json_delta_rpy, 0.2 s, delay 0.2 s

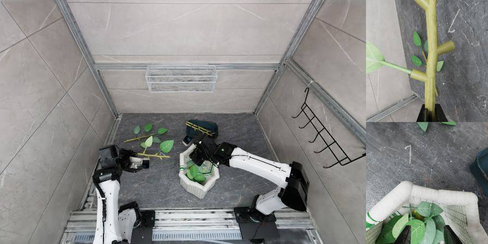R 262 1 185, 45 40 -80, 75 -66 10, 37. L 260 304 209, 72 -26 -65, -63 15 -76, 9. Camera -127 77 902, 65 -3 -76, -4 -100 1

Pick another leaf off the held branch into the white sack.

{"right": {"position": {"x": 8.0, "y": 11.3, "z": 20.5}, "rotation": {"roll": 5.6, "pitch": 4.7, "yaw": 2.8}, "grip": 0.41}, "left": {"grip": 0.00}}
